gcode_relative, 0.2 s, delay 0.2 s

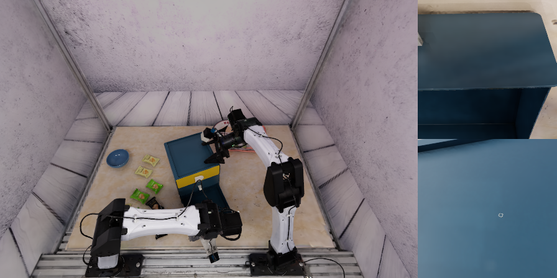R 375 -42 235, -9 85 -52, 99 12 3, 86. L 118 -21 123, 36 15 -92, -37 93 1, 63. Camera -126 -58 892, 66 0 -75, 0 -100 -1

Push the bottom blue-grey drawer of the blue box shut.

T2 G91 G1 X1.9 Y-17.1 Z-33.1 A-0.1 B-1.3 C-0.9 S62.7
